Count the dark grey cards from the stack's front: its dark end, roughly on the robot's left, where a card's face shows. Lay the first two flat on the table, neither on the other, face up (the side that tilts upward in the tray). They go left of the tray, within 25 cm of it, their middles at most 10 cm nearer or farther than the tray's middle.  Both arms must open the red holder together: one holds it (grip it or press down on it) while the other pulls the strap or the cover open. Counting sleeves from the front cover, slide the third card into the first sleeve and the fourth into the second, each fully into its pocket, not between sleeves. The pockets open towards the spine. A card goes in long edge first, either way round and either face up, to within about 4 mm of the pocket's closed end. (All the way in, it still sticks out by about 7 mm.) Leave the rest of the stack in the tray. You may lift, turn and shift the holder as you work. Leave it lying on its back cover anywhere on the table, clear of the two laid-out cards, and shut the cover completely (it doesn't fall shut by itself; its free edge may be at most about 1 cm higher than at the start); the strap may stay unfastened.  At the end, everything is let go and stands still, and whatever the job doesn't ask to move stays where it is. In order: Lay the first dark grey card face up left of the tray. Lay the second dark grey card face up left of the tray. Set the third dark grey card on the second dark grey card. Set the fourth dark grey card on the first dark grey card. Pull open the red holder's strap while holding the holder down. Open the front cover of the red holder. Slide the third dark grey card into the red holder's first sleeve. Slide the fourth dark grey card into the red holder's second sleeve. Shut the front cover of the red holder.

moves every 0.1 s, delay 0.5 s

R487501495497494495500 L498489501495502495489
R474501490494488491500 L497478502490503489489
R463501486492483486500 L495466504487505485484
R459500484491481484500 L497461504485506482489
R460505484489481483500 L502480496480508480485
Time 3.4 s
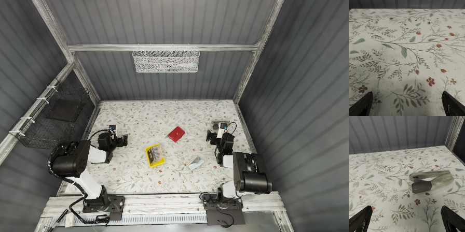C552 R568700375499540592599511497095 L406709382508549587600491496096

R462505484488481482500 L507499487476509479490
R464504485489481482500 L510507483475509478485
R464504484489481482500 L510507485476509478490
R464505483489481482500 L510505488477509477485
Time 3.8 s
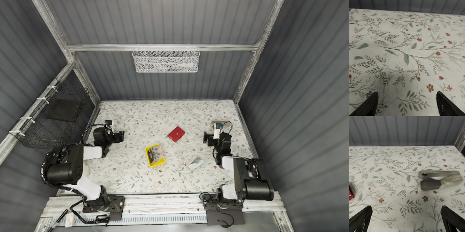C552 R560699372492545589600503508095 L403701386513552584598483496078

R464505482489482481500 L509503489478509477490
R465504482489482481500 L509500488478509477485
R466503483489482481500 L510498488479509477490
R468504483489482481500 L510497487479510477485
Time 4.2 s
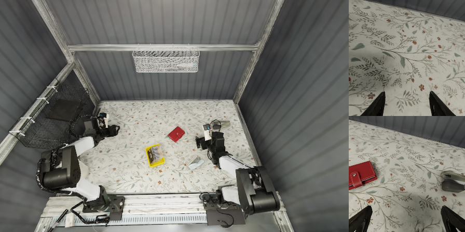C552 R547700368481555581595490530095 L401695388527562574594466495059

R468507482488482481500 L508495487479509477490
R468509480488482481500 L499491489481507477486
R468509479488482481500 L491487491482504477490
R500500500500500500500 L500500500500500500495
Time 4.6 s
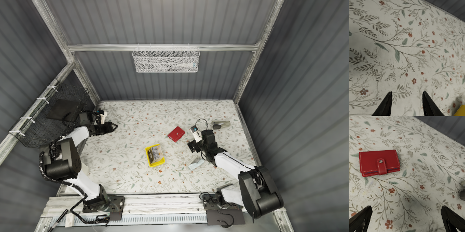C552 R534700363474567570584479551095 L400696389543568560585448498040

R500500500500500500500 L500500500500500500500
R506500502 L490502492501496501500
R495495501 L491494498503497501500
R494494501 L497493498
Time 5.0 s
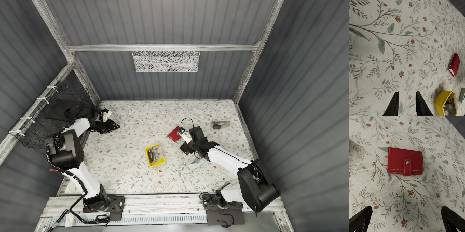C552 R521699359473577558567472569095 L406699389558570542577436501022

R496494502 L500491498
R496494502 L501491497
R496494502 L501491497
R497495502 L501491497
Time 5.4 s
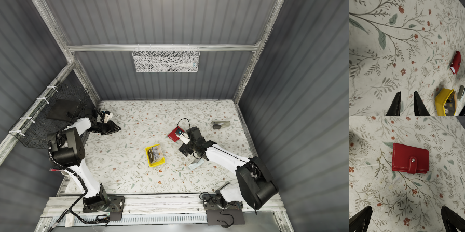C552 R521701358475579556565471570095 L406703389559571539576435504019

R499498501 L501493496
L501496496
L501500496
L501502497
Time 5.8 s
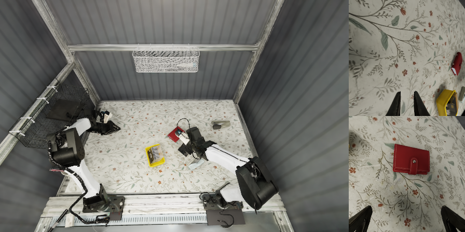C552 R520700359474579556565471571095 L405703389558571540576435503019

L501502497
L501501498
hold
hold
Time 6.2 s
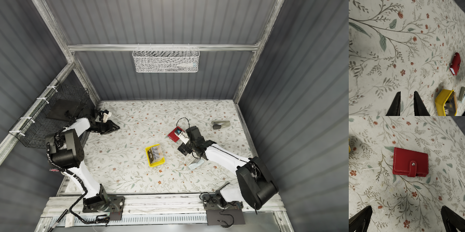C552 R520699359473578557565471570095 L405700389558570541577436502019

hold
hold
R488501494497494495500 L503498506501500499481
R476502489494489491500 L506497511501500499481
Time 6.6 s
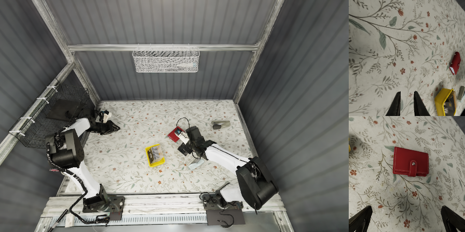C552 R520699359474578557565471571095 L406701388558571541576436503019

R466502485492484487500 L508495516501500500494
R467504483491482483500 L509494521
R472508481491482481500 L511496522
R474510479490481480500 L512502521
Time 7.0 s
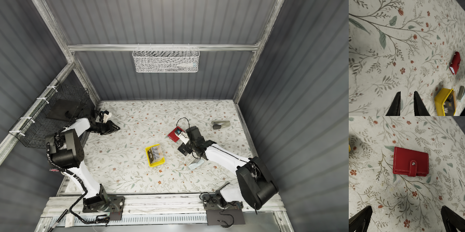C552 R520699359474579556564471571095 L406701388558571540576435503006

R476510478490481479500 L509507514
R477510478490481479500 L506509509
R477510477490481478500 L503509505
R478510476489480478500 L502508505
